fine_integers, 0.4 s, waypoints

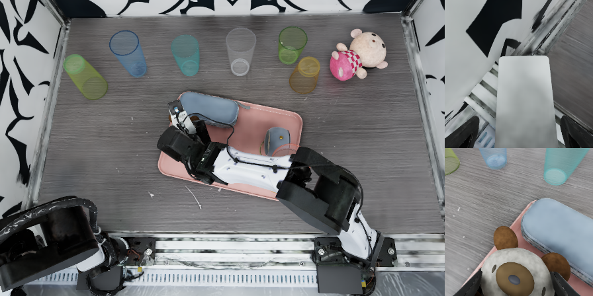R 321 137 66, 70 31 -64, 40 -92 -1, 61. L -1 526 69, 51 39 -77, 59 -81 -1, 89. Camera 2 1 873, 31 3 -95, 0 -100 -3
32128,13703,6626,-26359,-5483,-12293,6056,-106,52561,6905,-26255,-8550,-9460,8937

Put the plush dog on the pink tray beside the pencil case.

32056,13582,5857,-26420,-5516,-12265,5417,53,52590,6369,-26215,-8624,-9406,9000
